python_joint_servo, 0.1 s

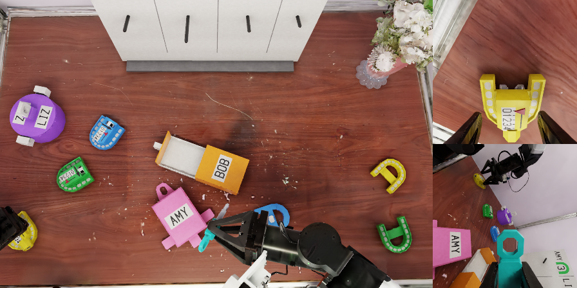R joints 51 56 27 16 -28 -72, 160 -2 217, 22 95 -20, 44 8 89, 21. L joints 43 83 46 -52 0 2, 163 455 41, 1 2 -100, 65 -76 -1, 61. Camera 159 2 859, 24 -1 -97, -2 -100 1
right.servo_j([0.893, 0.975, 0.465, 0.287, -0.480, -1.261])
right.gripper.move(0.021)
left.servo_j([0.745, 1.442, 0.802, -0.905, -0.003, 0.040])
left.gripper.move(0.061)

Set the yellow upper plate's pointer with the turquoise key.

right.gripper.move(0.000)
left.servo_j([0.739, 1.473, 0.784, -0.870, -0.004, 0.043])
left.gripper.move(0.062)
